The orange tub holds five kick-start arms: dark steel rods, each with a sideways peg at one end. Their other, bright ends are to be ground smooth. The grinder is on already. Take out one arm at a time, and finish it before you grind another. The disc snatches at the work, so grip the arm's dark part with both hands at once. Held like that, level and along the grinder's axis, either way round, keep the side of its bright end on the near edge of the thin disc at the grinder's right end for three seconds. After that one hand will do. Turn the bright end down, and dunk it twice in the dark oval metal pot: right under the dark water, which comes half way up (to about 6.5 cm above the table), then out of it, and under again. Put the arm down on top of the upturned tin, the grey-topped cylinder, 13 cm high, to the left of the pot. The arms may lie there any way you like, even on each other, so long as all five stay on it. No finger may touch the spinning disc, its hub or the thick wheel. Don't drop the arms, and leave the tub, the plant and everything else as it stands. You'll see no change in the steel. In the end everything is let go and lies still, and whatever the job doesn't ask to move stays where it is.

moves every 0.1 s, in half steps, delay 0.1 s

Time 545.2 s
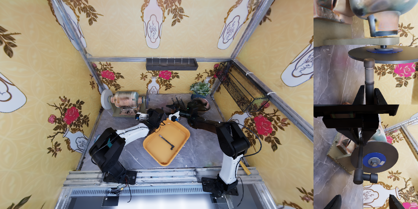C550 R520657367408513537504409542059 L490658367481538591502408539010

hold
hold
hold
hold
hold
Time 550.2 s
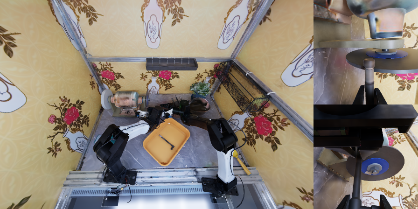C550 R509659374408512537505409542036 L489660373481539590502408540010

R502492501 L503492503
R502492501 L503492503
R502492501 L503492503
R502494501 L503492503
R500494500 L503492503
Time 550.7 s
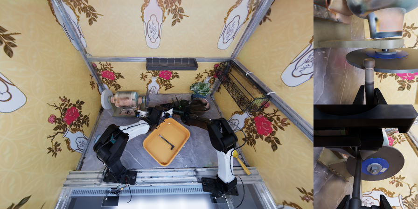C550 R509659374408512537505409542036 L489660373481539590502408540010

R500494500 L503494503
R500494500 L503494503
R500494500 L503492503
R500494500 L503494503
R500494500 L503494503
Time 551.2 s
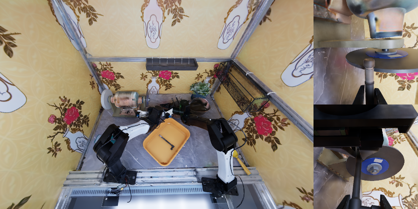C550 R509659374408512537505409542036 L490660373481539590502408540010

R500494500 L503494503
R500494500 L503492503
R500494500 L503494503
R500494500 L503494503
R500494500 L503494503
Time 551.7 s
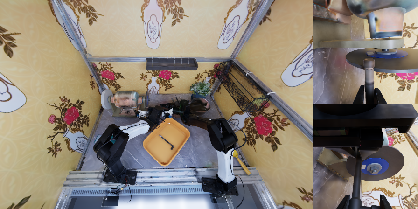C550 R509659374408512537505409542036 L490660373481539590502408540010

R500494500 L503494503
R500494500 L503494503
R500494500 L503494503
R500496500 L503494503
R500496500 L503494503
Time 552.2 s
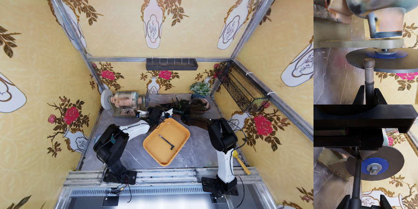C550 R509659374408512537505409542036 L490660373481539590502408540010

R500496500 L503494503
R500496500 L503494503
R500496500 L503494503
R500496500 L503494503
R500496500 L503494503
